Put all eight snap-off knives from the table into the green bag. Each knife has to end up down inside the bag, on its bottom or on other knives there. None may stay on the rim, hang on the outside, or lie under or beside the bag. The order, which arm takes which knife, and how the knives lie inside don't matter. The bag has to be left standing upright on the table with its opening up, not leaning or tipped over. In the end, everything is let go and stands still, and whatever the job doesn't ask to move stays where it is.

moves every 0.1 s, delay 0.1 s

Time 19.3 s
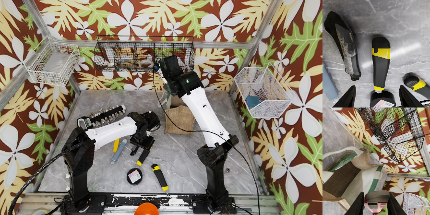C550 R519626398514561578562434542032 L477702348501600503590500457062

R494487522508502517490 L498501496
R493486518508502516490 L499501498
R495485516508502516490
R496483516508502515490
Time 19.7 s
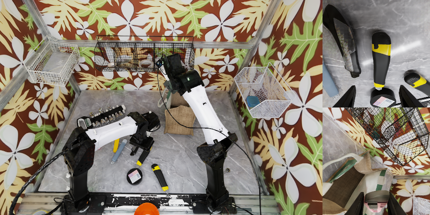C550 R519628403509563577570441539032 L476702347499600501590501457062

R497484516508502515490
R497487516507502514490
R496485514507501512490
R496485512507501510490
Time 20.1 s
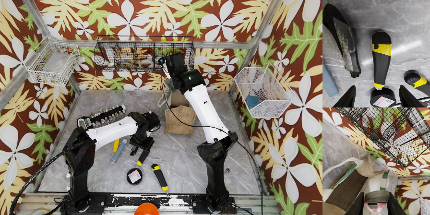C550 R520629405506563578576447537032 L476702347499600500590501457062

R495485510507500508490
R496483509508500507490
R497482509508500506490
R498481508508501506490
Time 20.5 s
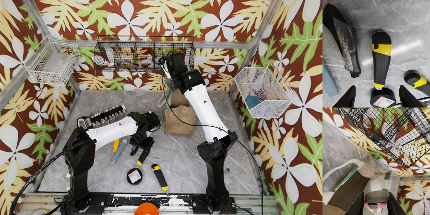C550 R519630406504563577577449537032 L476702347499600500590501457062

R499481506507501505490
R499483504506501504490
R499487502504500503490
R499495502
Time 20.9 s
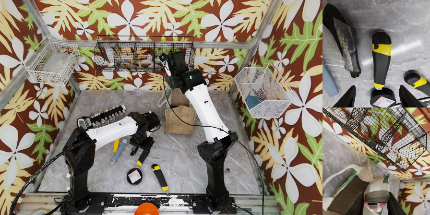C550 R519625408502559581580450534032 L476702347499600500590501457062

hold
R500503500
R500505500
R500505500
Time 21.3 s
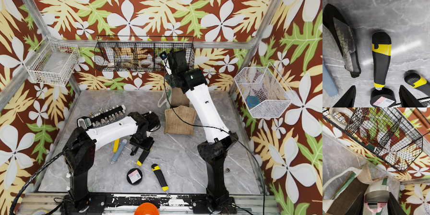C550 R519624408501557582581451533032 L476702347499600500590501457062

R500505500
R500505500
R500504500
R500504499
R500503499
R501503499
hold
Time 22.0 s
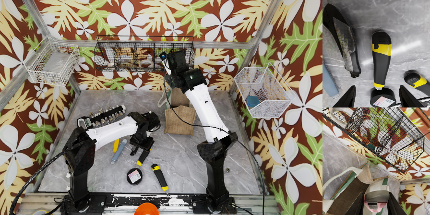C550 R519625408502558582580451533032 L476702347499600500590501457062

hold
hold
R501498499
R501498499
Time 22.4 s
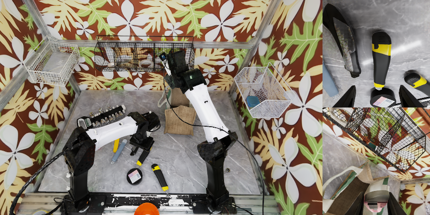C550 R519625408502558581580451534032 L476702347499600500590501457062

R500498499
R500498499
R500497499
R503509500496501505505 L502512498
R507521501490502509500 L504523496
R510534503485504514500 L505534494
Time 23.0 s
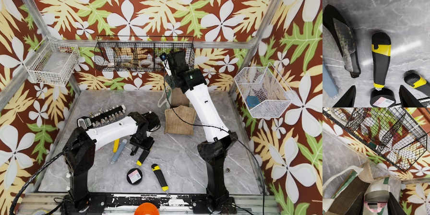C550 R519626408501560580581453534032 L477702347500600501590501457062

R509544504481504516500 L504541492
R504549505481504517500 L503539495
R500551504481503517500 L503533498
R498551504483502516500 L502526499
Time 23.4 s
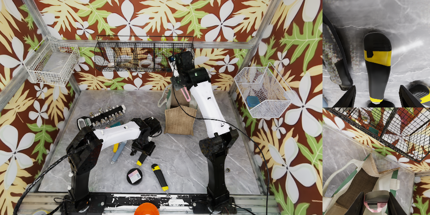C550 R525637410496571570589470535032 L478712345499600500590501457062

R497551506485501515500 L501522499
R495550509488499514500 L499519497
R493544512493498513500 L498517496
R491539515497496512500 L497514495
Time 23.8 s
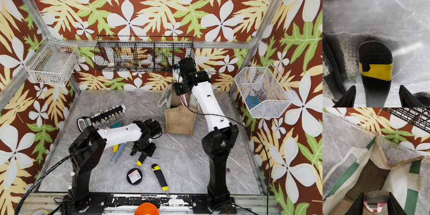C550 R527655411489582556592488536032 L479717346500600501590500457062

R490535517501495511500 L496511495
R490531518505494510500 L496510495
R490530519507493509500 L495509494498500502500
R490513515508494507500 L495509494498500502500
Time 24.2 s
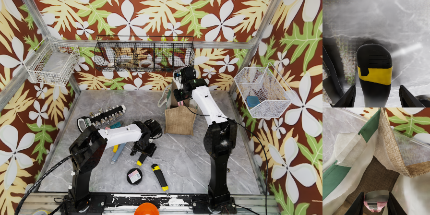C550 R527672413481584550592498539032 L479718346501600502590500457062

R490505515510493506500 L495509494498500503500
R490505515512493505500 L495508495498500502500
R493512510510493504500 L497505496
R495511507509493503500 L498503497
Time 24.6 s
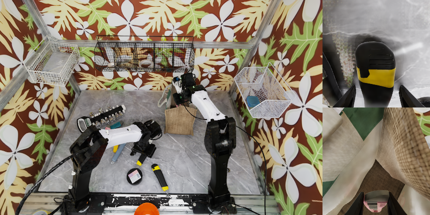C550 R525681416475581552590501543032 L478719345500600501590500457062

R495496508509494503514 L497504497499500501460
R494486508509496503511 L497504497499500501460
R494482506508497502507 L497504497499500501460
R495484503506497502500 L497503497499500501465
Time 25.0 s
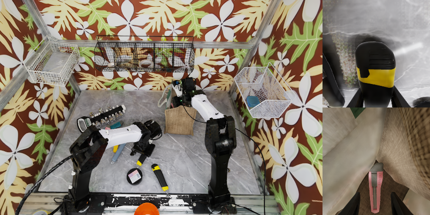C550 R525686418472579554589500545044 L478719345500600501590500457037

R499474499501504501500 L497502497499500501465
R501463496498510501500 L497501497499500502465
R504448493497516501500 L497487497
R506443490496519501500 L497473497
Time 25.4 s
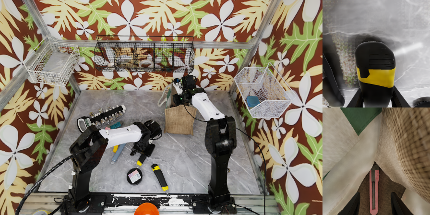C550 R526680419474578556591501541044 L478719345500600501590500457037

R505447482496515501500 L500450498499502501490
R504451477496511501500 L505429500501505499490
R504453477499503501500 L512425501502513498490
R502447478504497501500 L513430497502521498490
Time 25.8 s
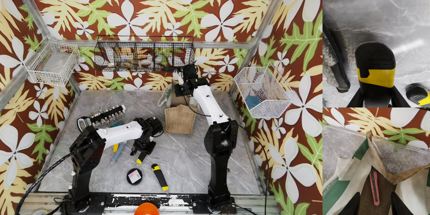C550 R527663418480578560596503528044 L480709346498600500590501456037

R500444483509490502500 L512449494501526500490
R497442486512485502500 L510465493500528501490
R496446490514483502500 L511479495499528502490
R496453493513484501500 L514488498499529502490
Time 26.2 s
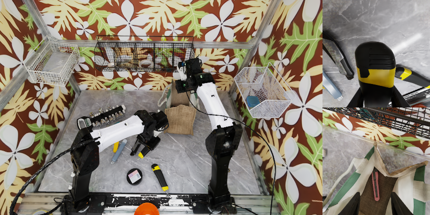C550 R527651415475574563594502535044 L486695345501600502577500436037

R496467493510488500500 L517493500499530501490
R494474494507491500500 L518494501500530501490
R495481493505494501500 L520494502500530500490
R496482494505496501500 L520495502501530499490
